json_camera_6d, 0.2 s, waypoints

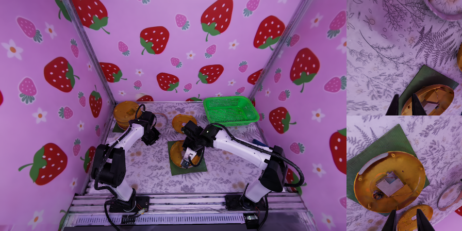R 75 196 775, -31 50 81, -86 -51 -2, 26. L -110 158 884, 25 46 85, 72 -67 16, 17. Camera 874, 0 -64 -77
{"right": {"position": [0.075, 0.196, 0.775], "rotation": [-0.404, 0.705, -0.583, -0.862, -0.507, -0.016], "gripper": 0.026}, "left": {"position": [-0.110, 0.158, 0.884], "rotation": [-0.643, -0.578, 0.502, 0.724, -0.672, 0.156], "gripper": 0.017}}

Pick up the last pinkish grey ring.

{"right": {"position": [0.075, 0.195, 0.773], "rotation": [-0.402, 0.705, -0.584, -0.863, -0.506, -0.016], "gripper": 0.026}, "left": {"position": [-0.127, 0.127, 0.940], "rotation": [-0.891, -0.353, 0.286, 0.434, -0.846, 0.309], "gripper": 0.017}}
